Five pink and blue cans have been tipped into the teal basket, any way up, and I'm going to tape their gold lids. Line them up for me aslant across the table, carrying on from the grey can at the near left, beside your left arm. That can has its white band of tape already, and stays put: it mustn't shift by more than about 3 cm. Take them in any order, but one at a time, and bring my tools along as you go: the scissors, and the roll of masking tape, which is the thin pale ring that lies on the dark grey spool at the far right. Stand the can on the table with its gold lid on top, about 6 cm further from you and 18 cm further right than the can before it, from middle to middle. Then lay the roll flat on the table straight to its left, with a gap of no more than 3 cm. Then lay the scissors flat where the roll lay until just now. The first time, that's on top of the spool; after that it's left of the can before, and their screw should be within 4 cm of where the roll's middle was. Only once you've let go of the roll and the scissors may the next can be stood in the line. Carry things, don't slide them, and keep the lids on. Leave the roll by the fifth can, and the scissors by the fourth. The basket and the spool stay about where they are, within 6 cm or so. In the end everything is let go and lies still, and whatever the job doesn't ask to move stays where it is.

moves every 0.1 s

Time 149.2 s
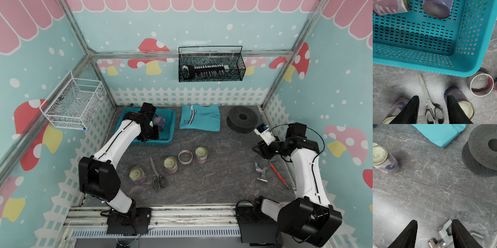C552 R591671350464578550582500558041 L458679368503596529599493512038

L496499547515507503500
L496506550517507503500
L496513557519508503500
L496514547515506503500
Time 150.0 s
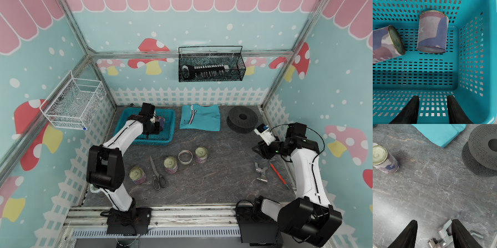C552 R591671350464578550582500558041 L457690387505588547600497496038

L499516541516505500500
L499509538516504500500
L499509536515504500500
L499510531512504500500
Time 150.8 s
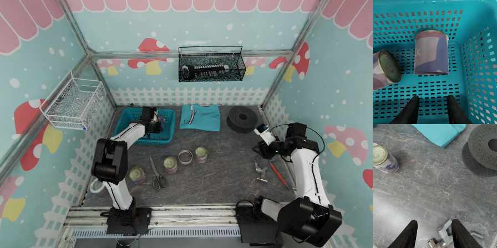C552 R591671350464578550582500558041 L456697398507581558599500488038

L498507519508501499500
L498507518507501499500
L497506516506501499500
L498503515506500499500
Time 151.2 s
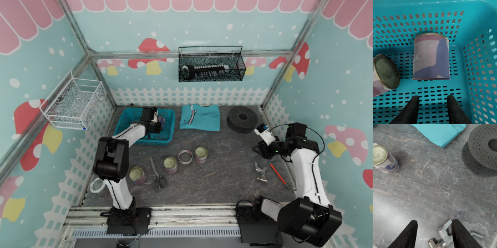C552 R591671350464578550582500558041 L456699400508580560599500487038

L498501513506500499500
L498500511505500499500
L498501510504500499500
L498502509504500499500
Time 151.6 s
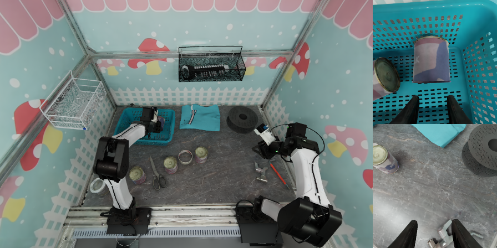C552 R591671350464578550582500558041 L456699401508579561599500487038

L498501508504499499500
L499500506
L500499505
L500498503
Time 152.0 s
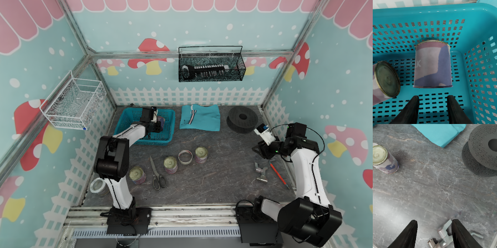C552 R591671350464578550582500558041 L456699403509577564599500487038

hold
hold
hold
hold
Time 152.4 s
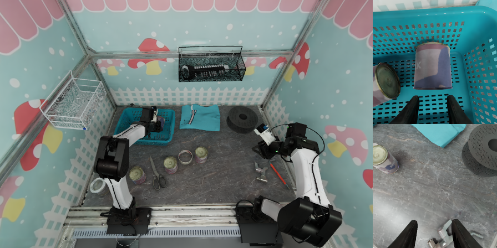C552 R591671350464578550582500558041 L456699403509576564599500487038

L500503501499500500540
L500505503499499500540
L500507505499499500536
L500506507500499500515
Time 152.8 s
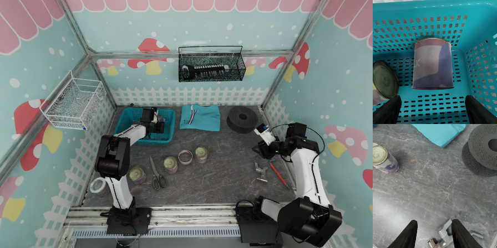C552 R591671350464578550582500558041 L456702403508578562599500487088

L500502509501499500508
L501499511
L502505518503498500500
L502509524503498500500
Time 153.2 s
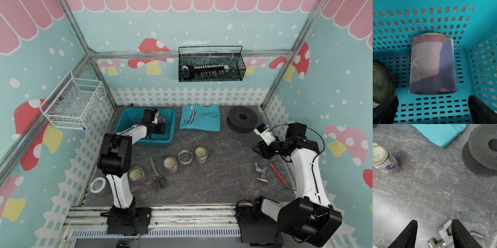C552 R591671350464578550582500558041 L456706405508579561599500487092

L502507524503498499500
L502505522503499499500
L502501521504499499500
L502500521505499499500
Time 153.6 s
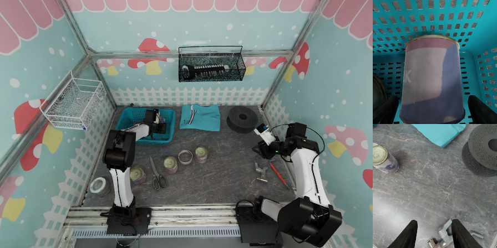C552 R591671350464578550582500558041 L456712409508579561599500487092

L502500519504499499500
L502499516504499500500
L502497516504499500500
L501496515504499500500
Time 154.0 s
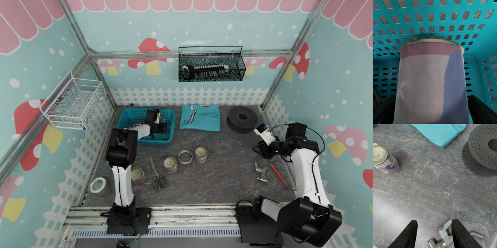C552 R591671350464578550582500558041 L457715412508578561599500487092

L502497515503499499500
L502498515503499499500
L501496513
L501494510
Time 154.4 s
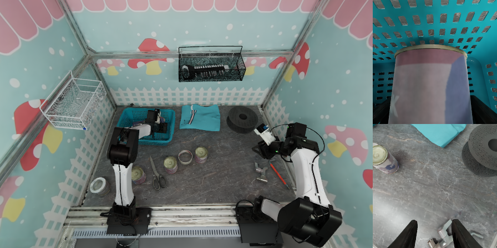C552 R591671350464578550582500558041 L457716414508578562599500487092

L500492509
L500492509
L501492508
L501492508
L501493507
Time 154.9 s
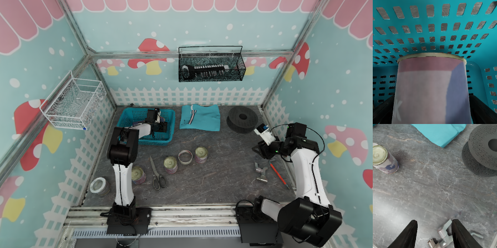C552 R591671350464578550582500558041 L457715415508577563599499488092

L500496504
hold
hold
hold
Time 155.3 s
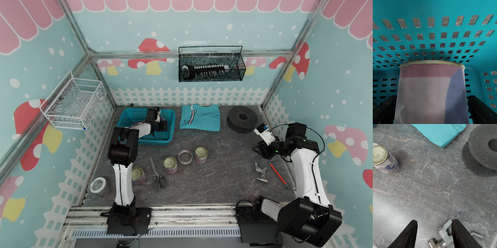C552 R591671350464578550582500558041 L457714416508577564599499488092

hold
hold
hold
L500500499500500501460
L500500499500500501460
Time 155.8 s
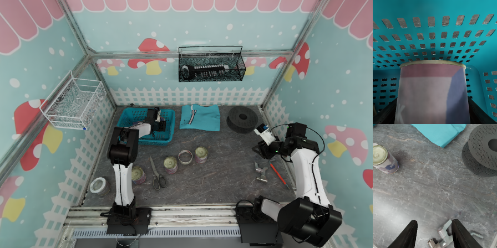C552 R591671350464578550582500558041 L457714416508577564599499488074

L500500499500500500460
L500500499499500500460
L500500499499500500460
hold
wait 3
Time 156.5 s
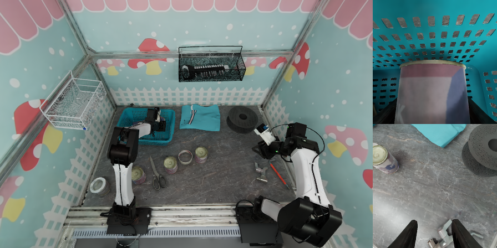C552 R591671350464578550582500558041 L457714416508577564599499488074

R493494502498500502540 L501487499
R486489504495499504540 L501474500
R482484506494499506533 L504460500503503499490
R482483506493499506513 L507446501507505497490
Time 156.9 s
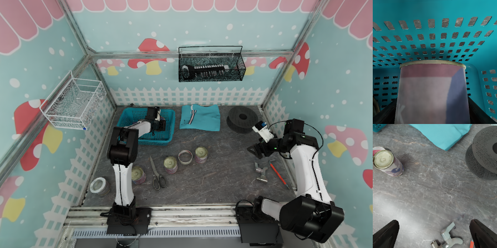C552 R587668351461579547580504559089 L457712415508579561599499488074

R483486503492500507507 L509437501511506496490
R483487502491500507500 L513431504514508495490
R482487502491500508500 L517431505515510494490
R482486502491499508500 L520434503514511494490
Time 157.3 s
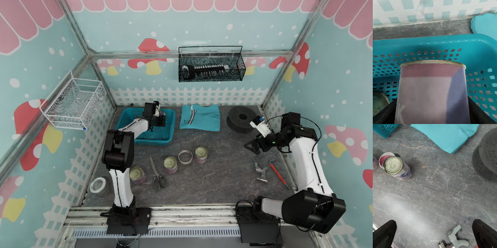C552 R583664353456580541579513559092 L460698416514573567599496483074

R485489501493500507500 L517447502512510495490
R485489500493500507500 L521447499513510495490
R483489500493499507500 L526445496514511495490
R480486502493499508500 L531440494515512494490
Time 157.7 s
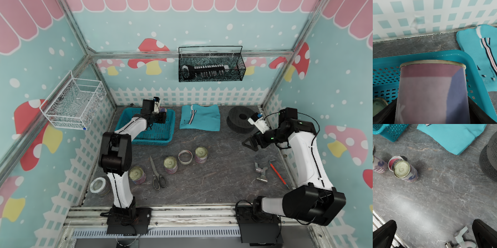C552 R579662354452580536578520559092 L463688416521568571597493477074

R484489502494499507500 L527447495514511495490
R483490501493499507500 L531454488514511495490
R482490502493499507500 L534460482515511495490
R479488503492498508500 L540461476516512494490
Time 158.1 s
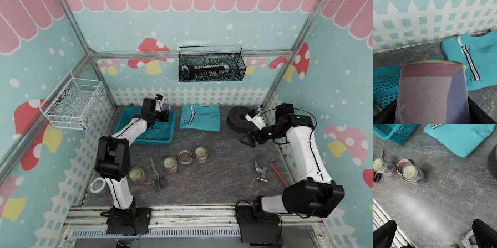C552 R575659356448580531576527559092 L471680412530561573595491469074

R484490502494499507500 L533464482514511495490
R484491501494499507500 L533466481516510494490
R482491501493499507500 L532470478517510493490
R478489503492499508500 L535476469517510493490
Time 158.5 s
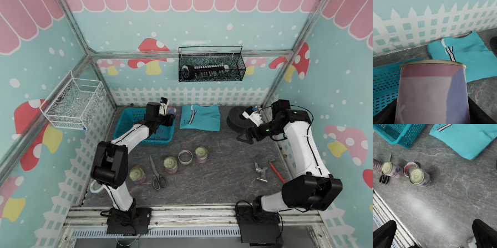C552 R571657357444578527574533558092 L479678404538555574591491461074

R482491502494499507500 L532473477515509493490
R482493502493499507500 L533469479517509492490
R481493502493499507500 L532468478518509491490
R478492504492499508500 L535472470518510490490
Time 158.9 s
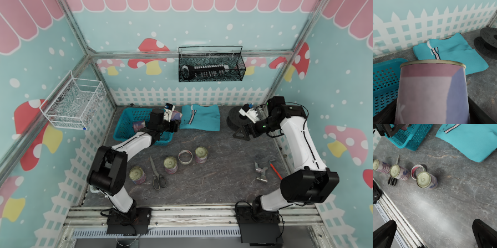C552 R566655359440577522572540557092 L488677396546548575588491453074

R482494502493499507500 L530472476516508491490
R482494502493499507500 L530470477517508491490
R481495503493499507500 L530468476518508490490
R477494504492498508500 L533471469519509490490
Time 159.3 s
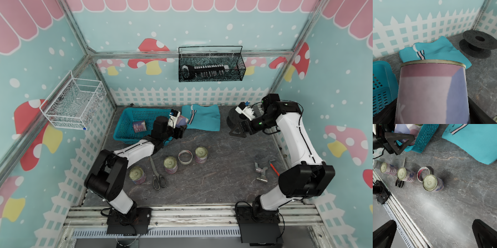C552 R562654361436575517569546556092 L497677388554540574583491445074

R482496503493499507500 L527472475516507491490
R482496502493499507500 L527470476517507490490
R481497502493499507500 L527468476517506490490
R477496504493498508500 L531470469518507489490
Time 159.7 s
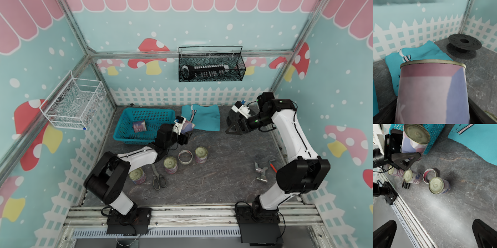C552 R557654362432573512566552554092 L506677380561532572578492438074

R481497503494499507500 L526471474516507490490
R481498503493499507500 L526470476516506489490
R479497504493499507500 L527470477517506489490
R476497505493499507500 L530473475517507489490
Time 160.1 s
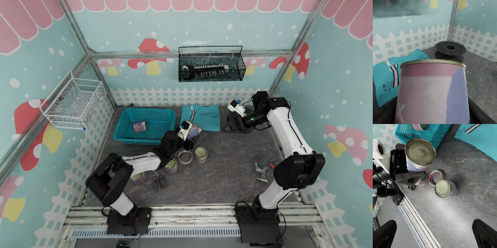C552 R552654363429570507563558551092 L516674372568520570572494431074

R480498504494499506500 L527480477514507491490
R483500503496500505500 L524484486512505492490
R485501503498500504500 L521484492511503493490
R485502503499500503500 L520483494511503493490
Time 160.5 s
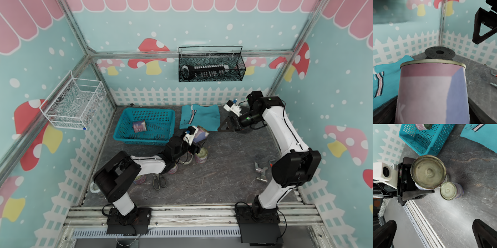C552 R548655364427568505561562549092 L523675368573514567568495427074

R486504502499499503500 L520480494511503493490
R489506502498500503500 L518475496512503493490
R490505501 L515473497512503493490
R491505501 L513475497511503493490
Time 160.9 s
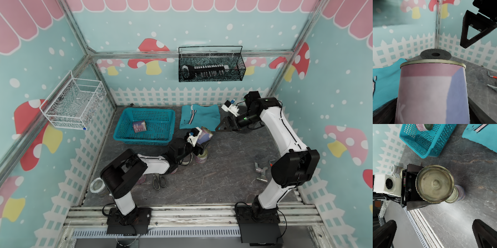C552 R546656364427568505561563549092 L528675367575510565566496425074

R491503500 L513477496510503494490
R491503500 L513479496509503494490
R491503500 L514479495509503494490
R492503499 L510479496509502495490
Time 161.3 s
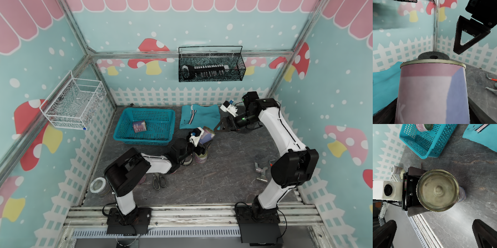C552 R544657365426567505561563548092 L531674367576508564564497424074

R494502499 L507480496508501495490
R495501498 L504480496507501496490
R495500498 L504480496507501496490
R495500498 L504481496507501496490
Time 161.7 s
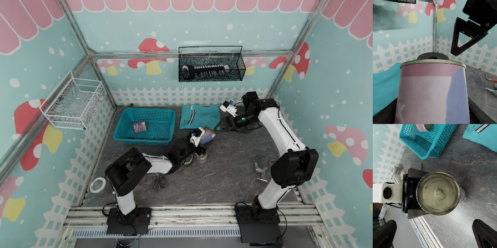C552 R544657365426567505561563548092 L532674367577507564564497423074

R495500498 L504481496507501496490
R496500498 L503482497506501496490
R497500499 L501486499505501497490
L500491499503500498490
